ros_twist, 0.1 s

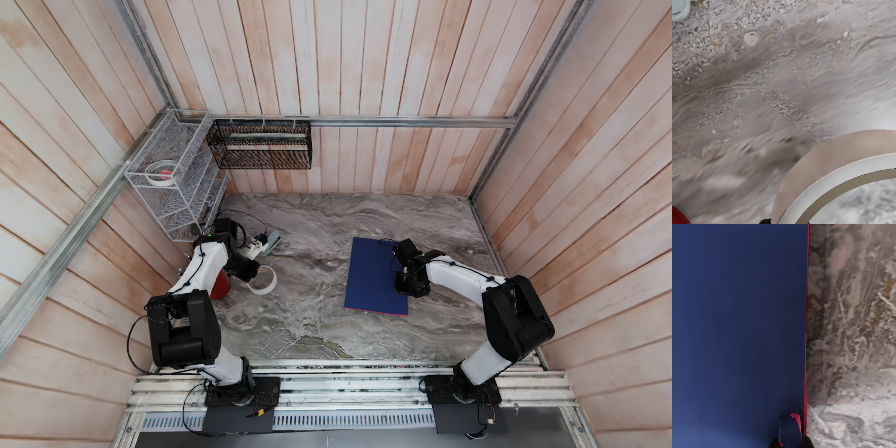R 283 -194 35, 16 -4 -99, -16 -99 1, 8. L 320 319 97, 21 -15 -97, -52 -85 2, 12. Camera -115 51 892, 63 -1 -78, -1 -100 0

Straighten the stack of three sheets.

right_twist: {linear: {x: 0.042, y: 0.034, z: 0.005}, angular: {x: 0.03, y: -0.03, z: 0.29}}
right_gripper: {position: 0.000}
left_twist: {linear: {x: 0.000, y: 0.000, z: 0.000}, angular: {x: 0.00, y: 0.00, z: 0.00}}
left_gripper: {position: 0.000}
